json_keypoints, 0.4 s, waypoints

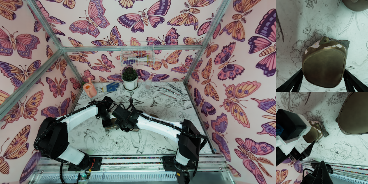R 203 77 140, 19 44 -88, -46 -75 -47, 0. L 268 178 56, 3 -8 -100, -97 -26 -1, 82. Camera -49 -48 798, 64 0 -77, -1 -100 -1
{"right": {"points": [179.7, 24.3, 245.5, 207.5, 84.1, 144.7, 198.3, 69.2, 135.3]}, "left": {"points": [263.8, 187.4, 175.3, 218.7, 164.9, 55.1, 317.0, 190.9, 56.4]}}

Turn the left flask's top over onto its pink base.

{"right": {"points": [179.7, 24.3, 245.4, 207.7, 84.1, 144.7, 198.4, 69.1, 135.3]}, "left": {"points": [262.0, 188.4, 171.9, 226.1, 168.5, 52.3, 303.3, 189.1, 52.4]}}
